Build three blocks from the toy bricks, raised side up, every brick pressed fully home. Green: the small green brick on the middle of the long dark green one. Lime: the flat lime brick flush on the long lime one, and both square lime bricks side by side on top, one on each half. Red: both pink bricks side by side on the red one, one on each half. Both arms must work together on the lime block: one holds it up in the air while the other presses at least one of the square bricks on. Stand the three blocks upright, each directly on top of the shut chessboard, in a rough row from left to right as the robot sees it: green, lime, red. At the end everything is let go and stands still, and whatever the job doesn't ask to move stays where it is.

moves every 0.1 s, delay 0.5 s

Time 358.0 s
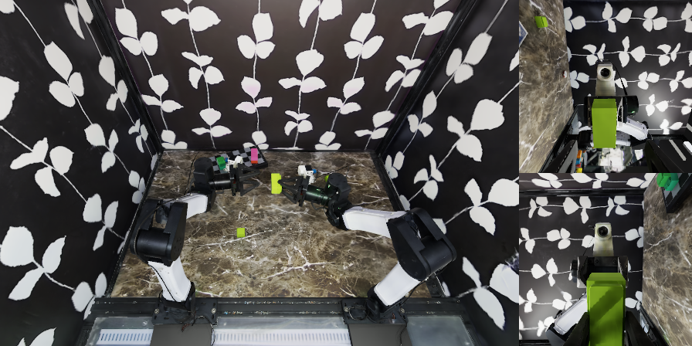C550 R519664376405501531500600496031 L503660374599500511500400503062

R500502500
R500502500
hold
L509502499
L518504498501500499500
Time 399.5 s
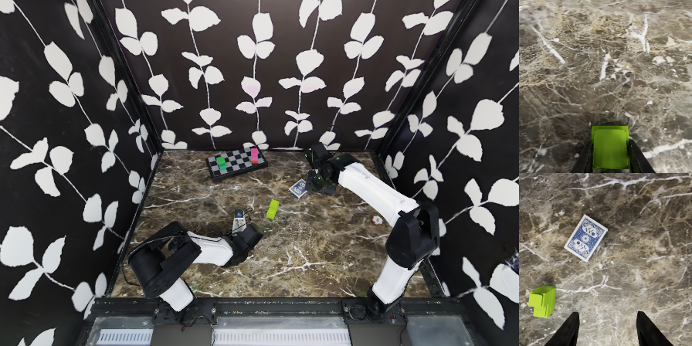C550 R559683385506593537596505472051 L488721350498573569600499504030

L537484524499520501490
L535486523499518500490
L529487517500515500490
L526492513500512499490
L524497510501510499490
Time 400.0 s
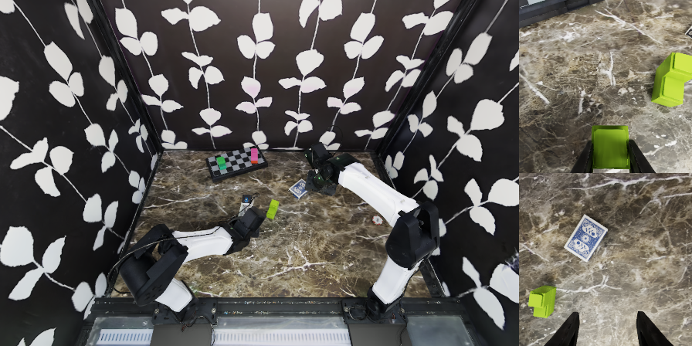C550 R559683385506593537596505472051 L498708359511572569599498487030

L523499510501509499490
L522497510502507498490
L522492512503506497490
L522489513504505496490
L521489512504505496490
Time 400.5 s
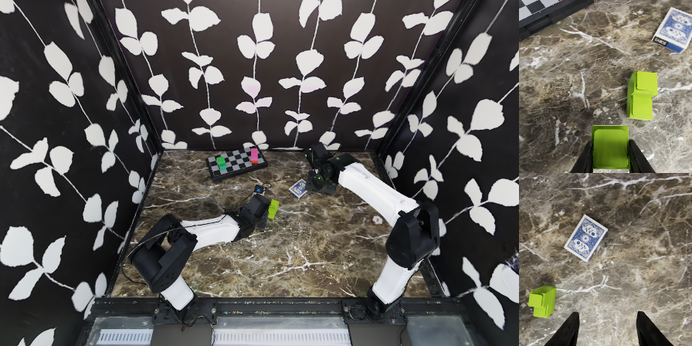C550 R559683385506593537596505472051 L506707365521573565596499471030

L520490511504505496490
L520491510503504496490
L518490510503503496490
L516488509504503496490
L514488507504502496490
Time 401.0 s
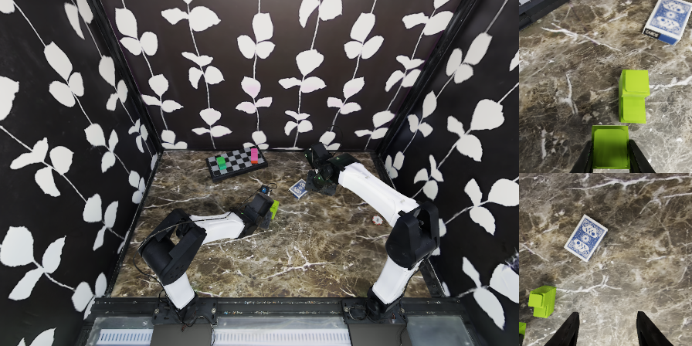C550 R559683385506593537596505472051 L509710366523575562594500465030

L513488507504502496490
L512489506503501496490
L512489506503501496490
L510490506503501497490
L507494504502501497490
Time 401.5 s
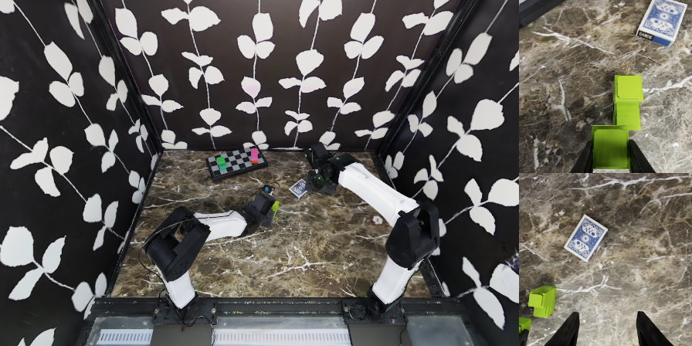C550 R559683385506593537596505472051 L511710367525575561593500462031

L504498501
hold
hold
hold
hold
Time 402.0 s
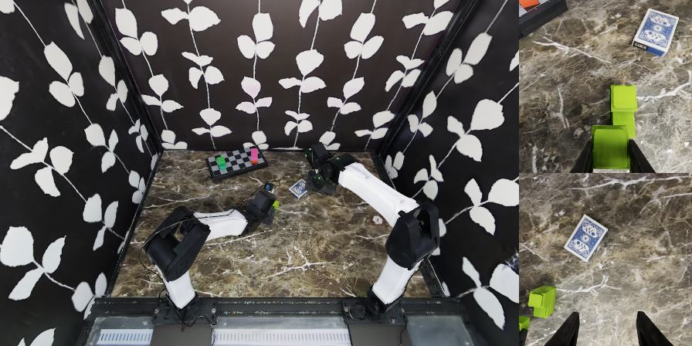C550 R559683385506593537596505472051 L513707369528572564592498462031

L501508496499500502490
L501514494498500503490
L501518492497500504490
L499514494498499504490
L499511498
L499509501501498501490
L498507503501497501490
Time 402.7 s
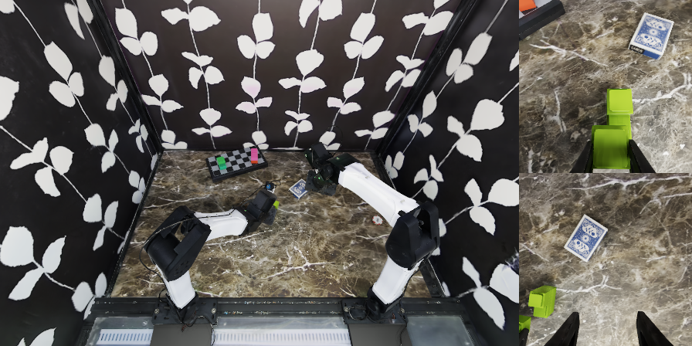C550 R559683385506593537596505472051 L515709368529573562592498460031

L499505505502497500490
L500503506502497500490
L501503506502497500490
L501501506502497499490
L501501506502497499490
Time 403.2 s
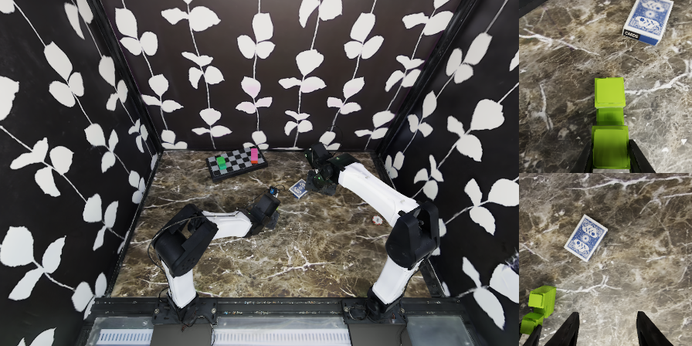C550 R559683385506593537596505472051 L517713367528575560591499459031

L500500505
L499500504
L498500502
L497500502
L497500502
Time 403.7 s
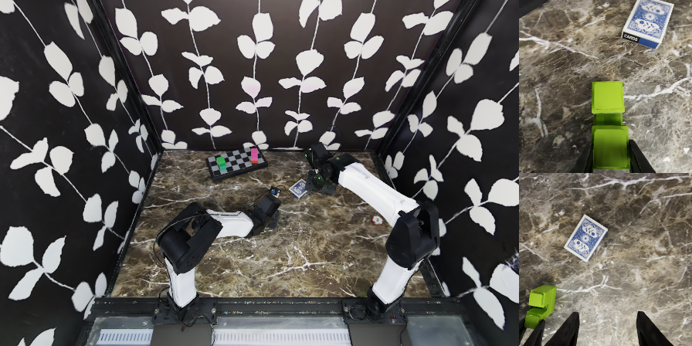C550 R559683385506593537596505472051 L518714368529573562591498459031

L497500502
L498500501
hold
hold
hold
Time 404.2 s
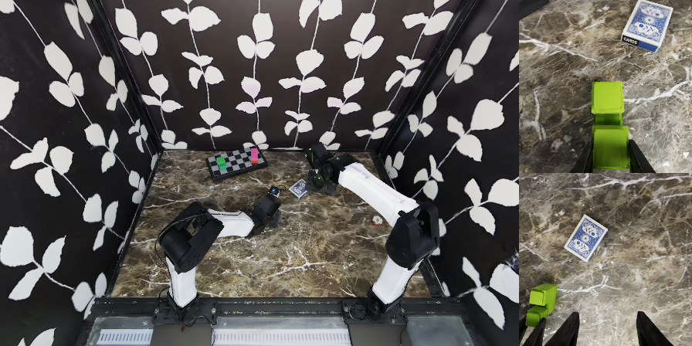C550 R559683385506593537596505472051 L518714369529573562592498460031

hold
hold
L500501500
L501500501
hold
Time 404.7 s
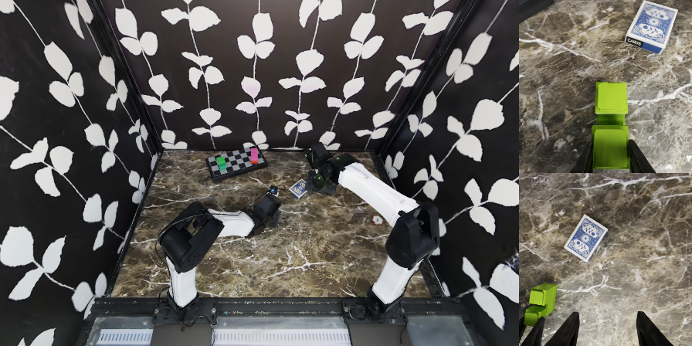C550 R559683385506593537596505472051 L518714369528572563592499462031

hold
hold
L499502499
L499502499
hold
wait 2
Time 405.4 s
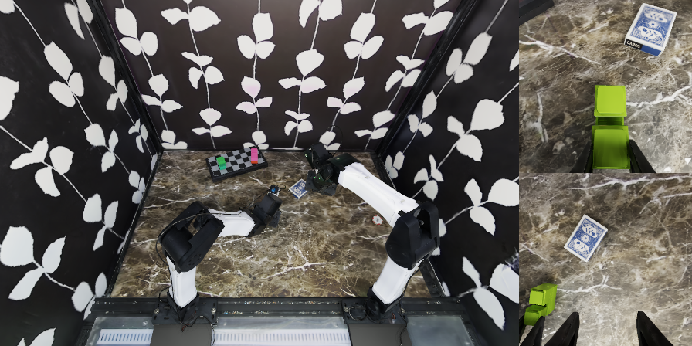C550 R559683385506593537596505472051 L518714370527572563592499461031

L498501501
L497501502
L498501502
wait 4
L499498501
L498497501
L499497501
L499497501
L499497500
L499497501
L499497500
L499497500
L499497500
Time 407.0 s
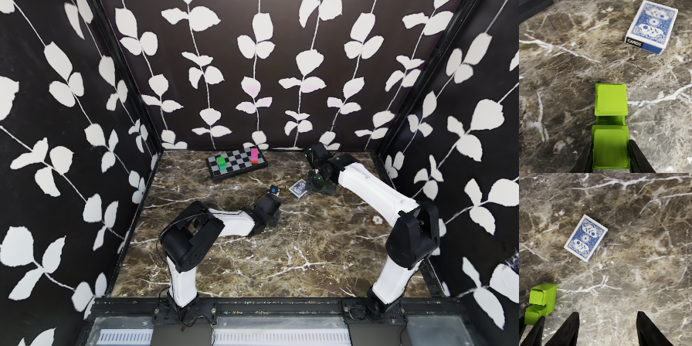C550 R559683385506593537596505472051 L518714370527572563592499461031

L499497500
L499498500
L500498499
L500498499
L500498500
L500498500
L501498500
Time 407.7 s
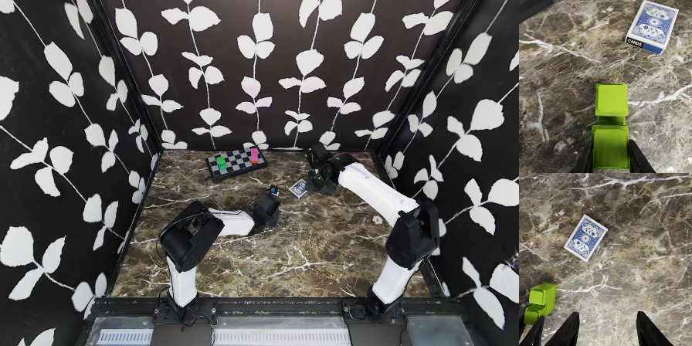C550 R559683385506593537596505472051 L518714370528573563592499461031

L501498501
L501498501
L501498501
L501498501
L501498501
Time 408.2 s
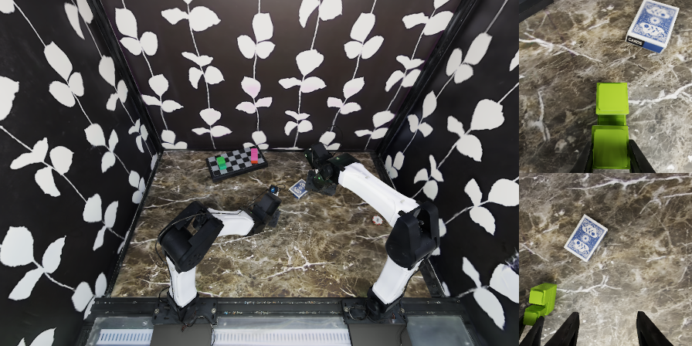C550 R559683385506593537596505472051 L518714370527573562592499461031

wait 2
L501499502
L502499502
L502499502
L502499502
L502499502
L502499502
L501500502
hold
L500502500
L500503500
L499503500
L499503499
L499503499
L499503499
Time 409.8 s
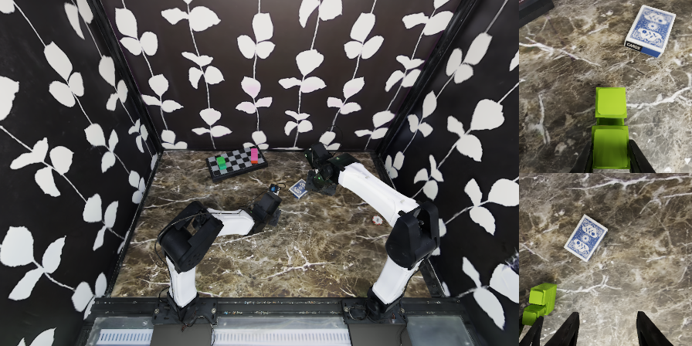C550 R559683385506593537596505472051 L518713371528572563592498461031

L499503499
L499503499
L499503499
L499502499
L499503499
L499503500
L499502499
L499502499
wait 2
L499503499499499501490
L498506498
L498507498
L498507498
L498507498
L498506498
L498506497
L497506497
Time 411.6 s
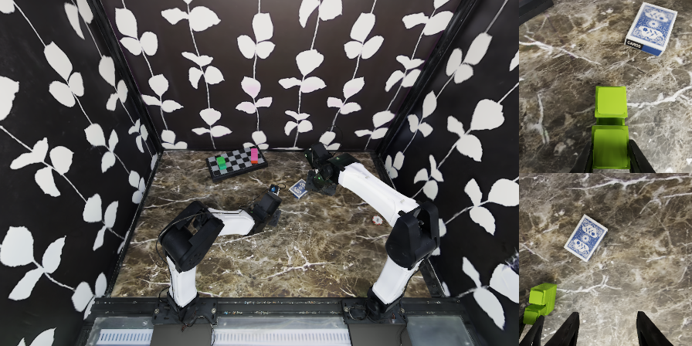C550 R559683385506593537596505472051 L518714370528573563592499461031

L497506497
L497506497
L497506497
L497506497
L497506497
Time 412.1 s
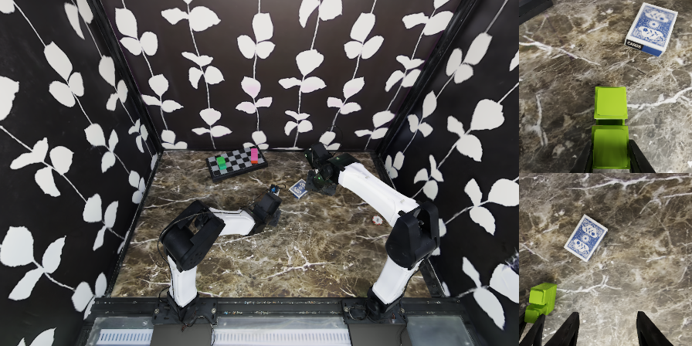C550 R559683385506593537596505472051 L519714371528572563592498461031

L497506497
L497506496498500502490
L497506496498500502490
L497506496498500502490
L497505497498500502490
L497505497498500502490
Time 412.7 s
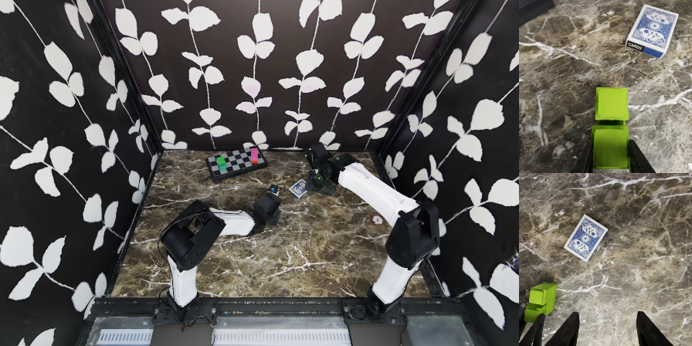C550 R559683385506593537596505472051 L518714371528571564593498462031

L497505497498500502490
L497505497498500502490
L497505497
L498504498
L498504498
L498504498
L499505497
L501506497498501502490
L502505498
L502505500
L503505500
L504506501
L503506500
L503506499497501501490
L497517491493502504490
L491526485491502506490
L490528484490502507490
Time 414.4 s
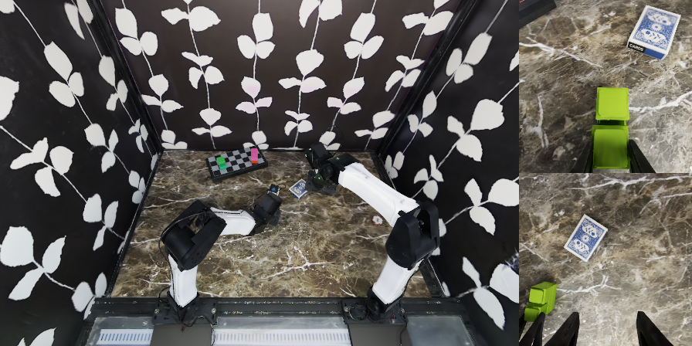C550 R559683385506593537596505472051 L519714372527571565593499463031

L487534479488502508490
L484539475486503510490
L482544472484503511490
L481545471483503512490
L479548469483503513490
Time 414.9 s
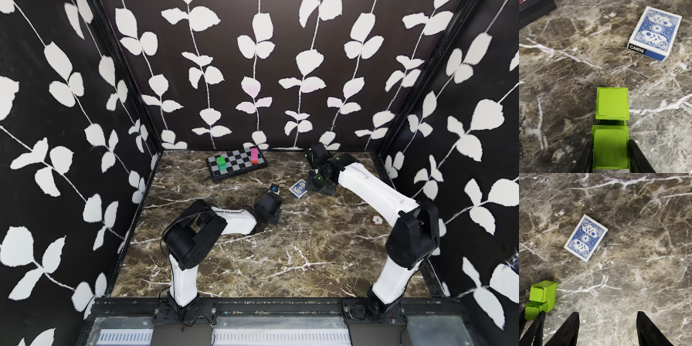C550 R559683385506593537596505472051 L519714372526571565593499463031

L478550467482503514490
L476552466481503514490
L474554464480503515490
L473556463479503515490
L473557461478503516490
L474556462479503516490
L474556461479504516490
L473557461479503516490
L473556462479503516490
L474556462479504516490
L473555463479504516490
L473555462479504516490
L474555462479504515490
L474555462479504515490
L474555462479504515490
L475555461479504515490
L475556461478504515490
L475555461479504515490
L481541471484503512490
L488527481489502508490
L493513490494501504490
L498502498499500501490
L499500497
L499497496
L501493494499502500490
L503489492499504499490
L501491494499504499490
L500494497500503498490
L500495499500503498490
L502494499500504498490
L503494498500504498490
L502494498500504498490
L502494499500503498490
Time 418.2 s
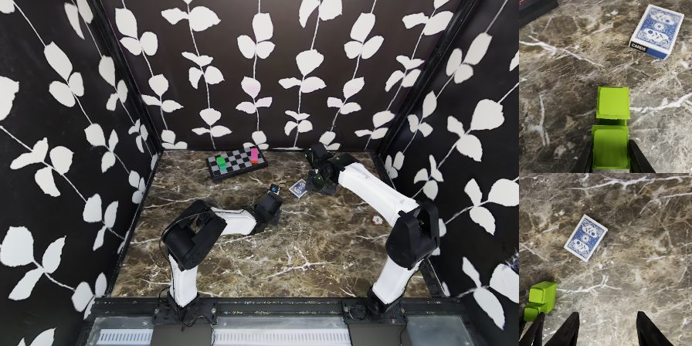C550 R559683385506593537596505472051 L518714372525572565593500464031

L502494499500503498490
L502494499500503499490
L502494499500503499490
L502494499500503498490
L504493497501506500490
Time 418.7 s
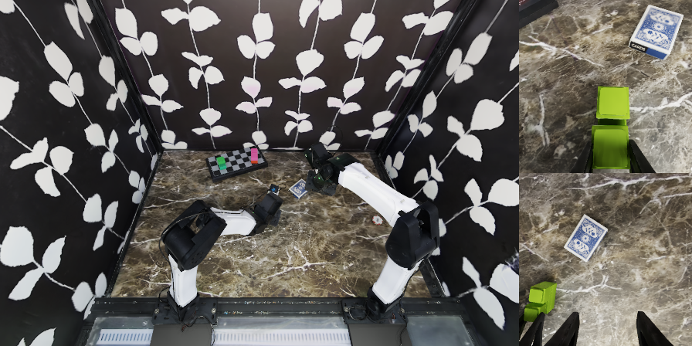C550 R559683385506593537596505472051 L518714372526572565593499464031

L505491496501508502490
L505491497501507502490
L504491497501506501490
L504491497500505500490
L504492497500505499490
L504492497500505499490
L504492497500505499490
L504492497500504499490
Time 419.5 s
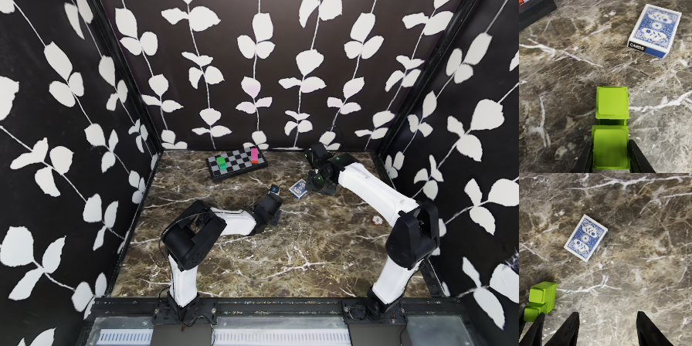C550 R559683385506593537596505472051 L518714372526571565592502462031

L504492499501502498490
L504493501501501497490
L504493503502500497490
L504493503502500497490
L504493504502500498490
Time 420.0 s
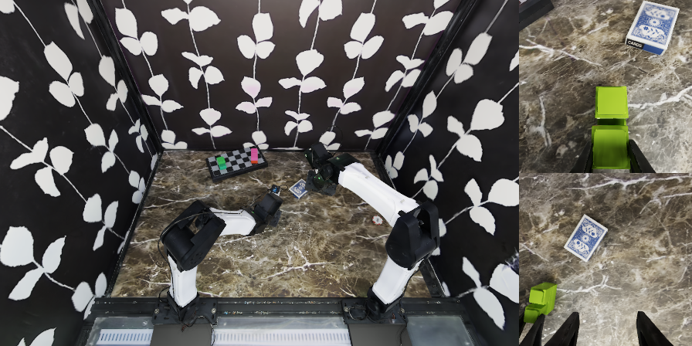C550 R559683385506593537596505472051 L518714370526573563591503459031

L503494504502500498490
L503493504503500498490
L503494504502500498490
L503494504502499498490
L503494504502499498490
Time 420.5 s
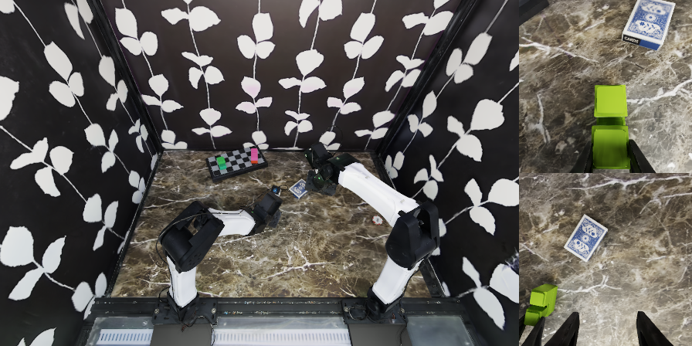C550 R559683385506593537596505472051 L518714369527574562590502457031

L502494504502499498490
L502494504502499498490
L502494504502499498490
L502494504502499498490
L502494504
L502495503
L501496503
L501497502
L501497502
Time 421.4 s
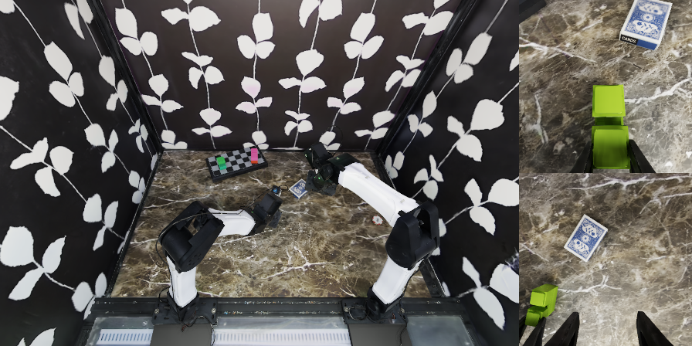C550 R559683385506593537596505472051 L519714369528573562590502457031

L500498502
L500499501
L500498501
L498499502
L497499504501499500490
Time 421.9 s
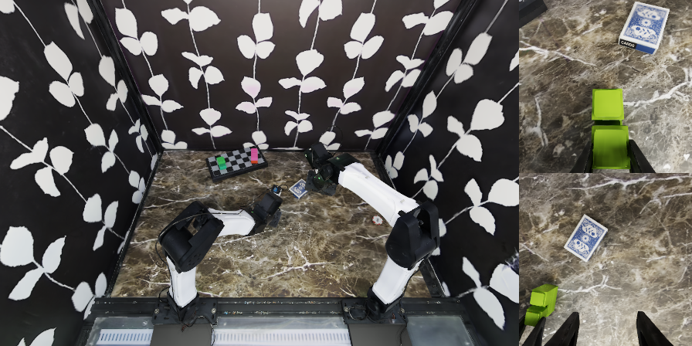C550 R559683385506593537596505472051 L519713370529572563590501457031

L497499503
L497500503
L497500502
L498500502
L497500502
L497501502
L498501501
hold
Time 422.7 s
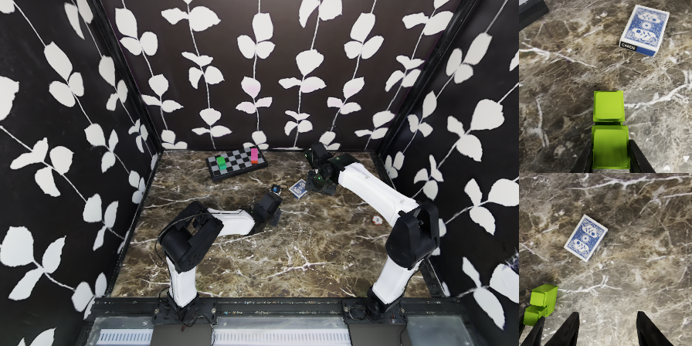C550 R559683385506593537596505472051 L519713370529572563590501457031

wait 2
L501501497
L501501495
L501501495
L501501496
L500502496
L500503496
L500503496
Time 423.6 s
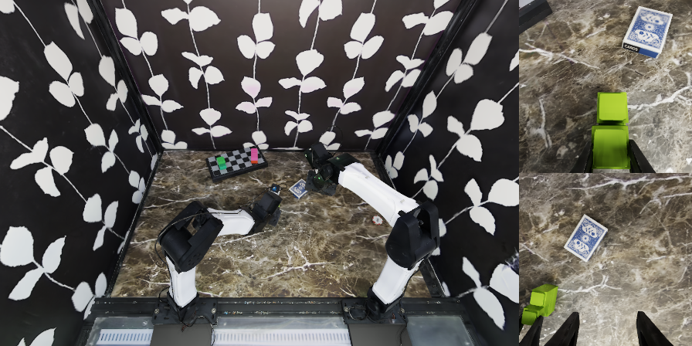C550 R559683385506593537596505472051 L518713371528572564591501458031

L500503495
L500503496
L500503496
L500503497
L500503497
L500502498
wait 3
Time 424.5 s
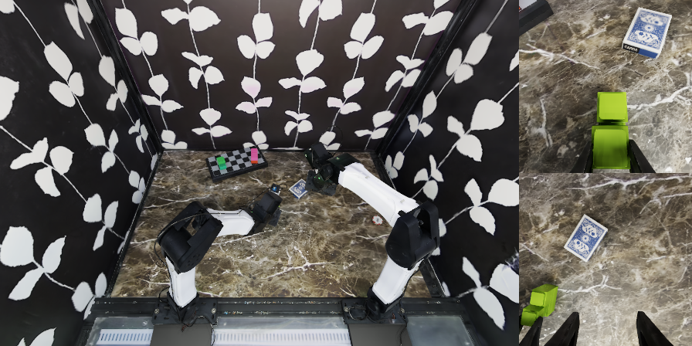C550 R559683385506593537596505472051 L518712371528571564591501458031

hold
L498503500499501501490
L498506499
L497508498498501502490
L497510497498501502490
L499509499
L500509500499501501490
L500508501
L500508501
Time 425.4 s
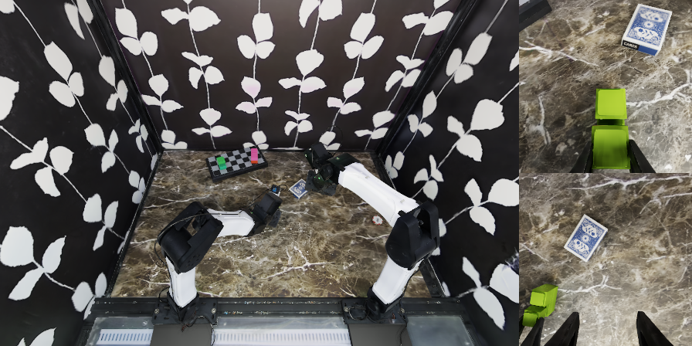C550 R559683385506593537596505472051 L518713370528572563591501458031

L499509500
L499509499
L499510499
L500509499
L500508499
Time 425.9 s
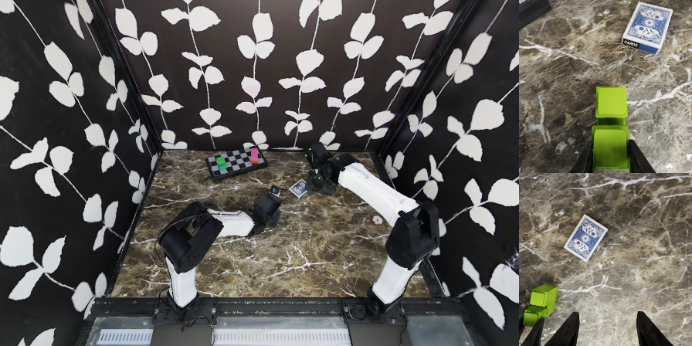C550 R559683385506593537596505472051 L518713370528572564591501458031

L500506499
L500505498
L500505498
L499505497
L499505497
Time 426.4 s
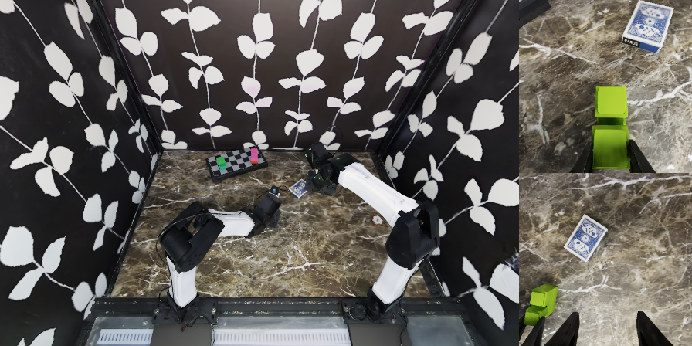C550 R559683385506593537596505472051 L518714370528572564591501458031

L499505497
L498504497
L498504498
L498504498
L498504497
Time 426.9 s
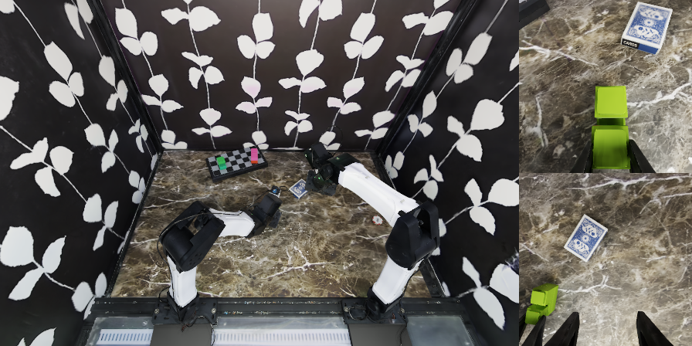C550 R559683385506593537596505472051 L519714370529571564591502458031

L498504497
L498504498
L498504498
L499504498
L499504498
L500505499
L501504501
L502504502
L502505502
L502505502
L501505501
L500505500
L493516492495500504490
L488525486492500507490
L487527485491500507490
L483533481489501509490
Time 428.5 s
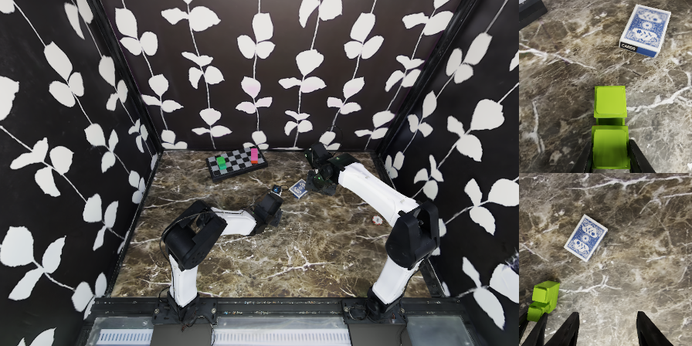C550 R559683385506593537596505472051 L520714372529571564590501457031

L480539477487501511490
L478543474485501512490
L477544473484501513490
L476547470483501514490
L474549469483501514490
L473551467482501515490
L471553465481501515490
L470556464480501516490
L470555464480501516490
L470555464480501516490
L470555464480501516490
L470555464480501516490
L470555464480501516490
L470555464480501516490
L470555464480501516490
L470555464480501516490
L470555464480501516490
L470555464480501516490
L470555464480501516490
L470555464480501516490
L470555464480501516490
L500500500500500500490
hold
L499501499
L499501499
L499499499
L499497499
L499495499
L499494500
L500494501
L501494503
L501494503
L501495503
L500495503
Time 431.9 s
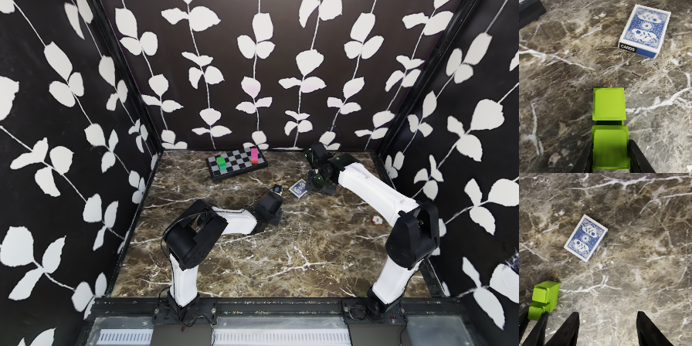C550 R559683385506593537596505472051 L520714372529572563590501457031

L500495503
L500495503
L500495503
L500495503
L500495503
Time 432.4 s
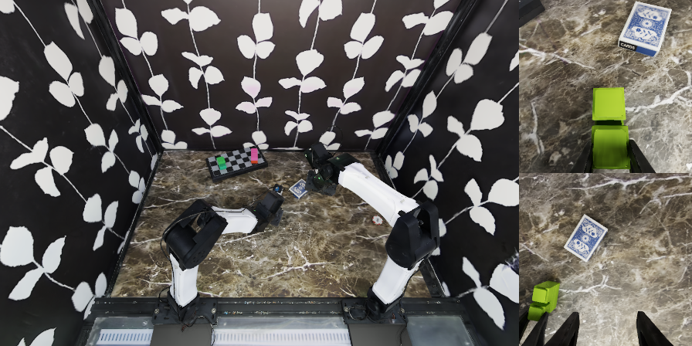C550 R559683385506593537596505472051 L520714372528573562590502457031

L501495503
L500496502
L501496502
L501496502
L501496502
L501496502
L501496502
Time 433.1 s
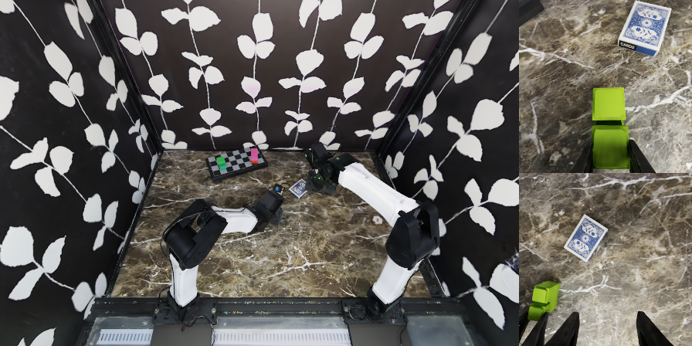C550 R559683385506593537596505472051 L520714372528573562590502457031

L501496502
L501496502
L501496502
L501496502
L501497502
L501497502
L501497502
L501497502
L501497501
L501497501
L502495504502500498490
L504492505503500497490
L504493505503500497490
L505493504503500497490
L505494503503500498490
L504494503502500498490
L504494502
L504495502
L504495502
L503495502
L502496501
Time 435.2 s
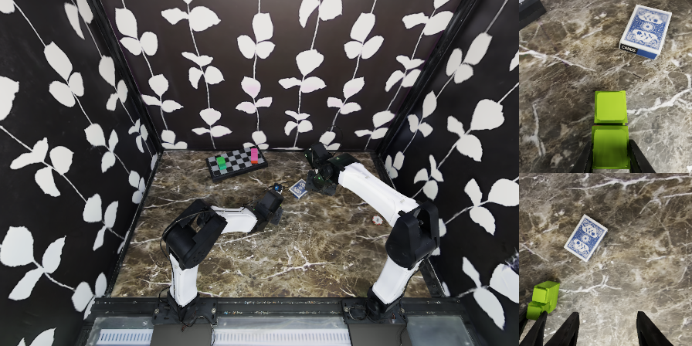C550 R559683385506593537596505472051 L520714372529572563590501457031

L502497501
L502497500
L501497501
L501498501
hold
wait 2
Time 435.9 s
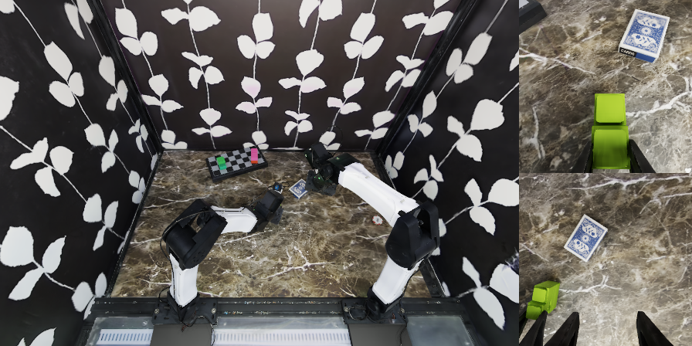C550 R559683385506593537596505472051 L521713373530571563590501457031

hold
L499501500
L499503500
L499504500
L500506499
L499508498
L499509498
L498511498498500502490
L497513498498500503490
L497515497497500503490
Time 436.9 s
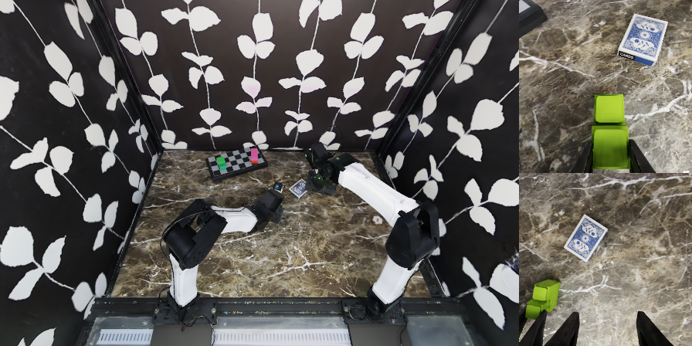C550 R559683385506593537596505472051 L522712374530570564590500457031

L497516497497500503490
L497516497497500503490
L497516497497500503490
L497515497497500503490
L497515497497500503490
L497514497498500503490
L498510498
L498505499
L497504499
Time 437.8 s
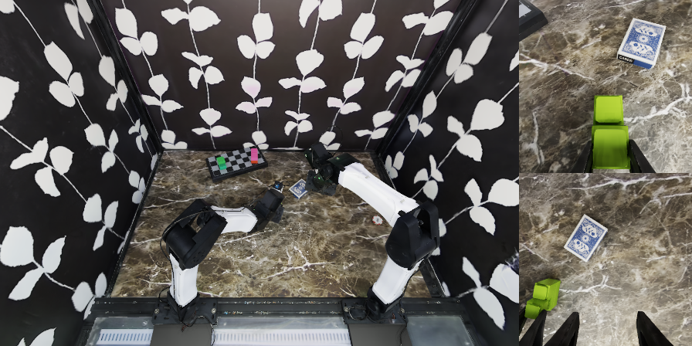C550 R559683385506593537596505472051 L522712374531570565590500457031

L497504498
L498504498
L498504498
L498504498
L498504498
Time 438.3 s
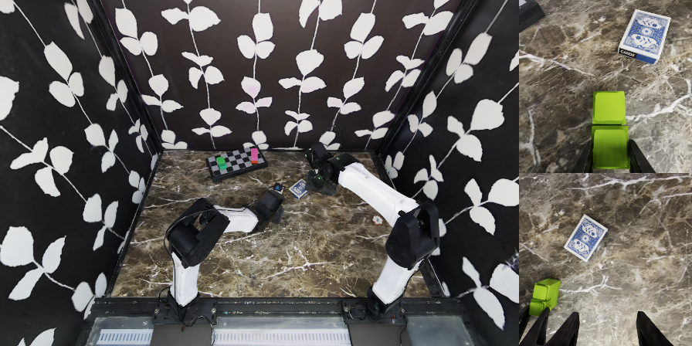C550 R559683385506593537596505472051 L522715374530571564590501457031

L498503498
L498503498
L498503498
L498503498
L498503498
L498503498
L498503498
L498503498
L498503498
L498503498
L498503499
L498503499
L493515491495500504490
L489526485492501507490
L486532482490501508490
L483538478487501510490
L481540475486501511490
L479545472484502513490
L477546471483502513490
L475549469482502514490
